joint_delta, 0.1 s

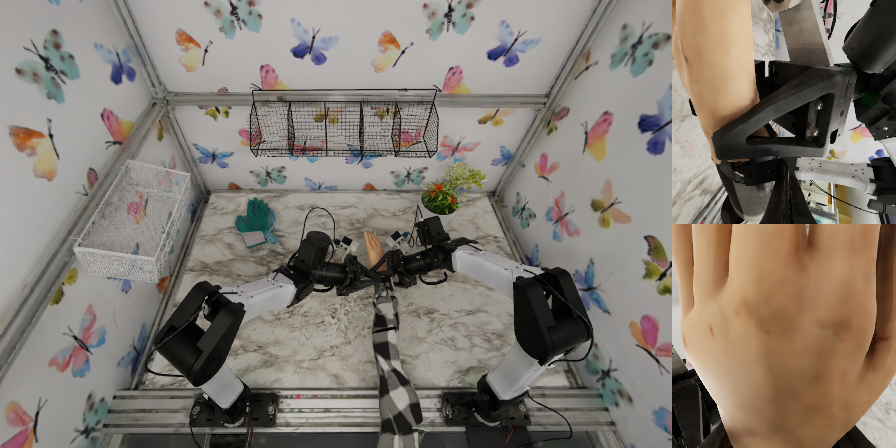R joints 20 99 62 -29 -52 31, 300 -59 131, -1 83 -55, 1 -55 -83, 60. L joints -35 93 49 19 51 -72, 260 -36 186, 2 -96 -27, 3 -27 96, 2. Camera -122 70 881, 63 -1 -78, -1 -100 1

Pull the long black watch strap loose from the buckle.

R508504499530483529461 L500518497527502491498
